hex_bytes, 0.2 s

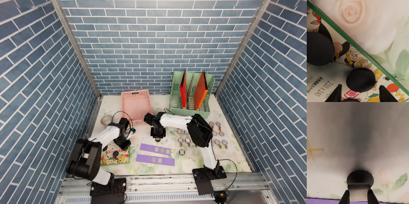R 41 854 411, 1 100 0, 100 -1 -6, 24. L -196 850 343, 0 100 0, 78 0 -62, 49. Camera 891, 1 75 66, 100 -1 0

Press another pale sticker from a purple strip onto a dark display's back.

805803836800800800CC58037FE81580080080074F
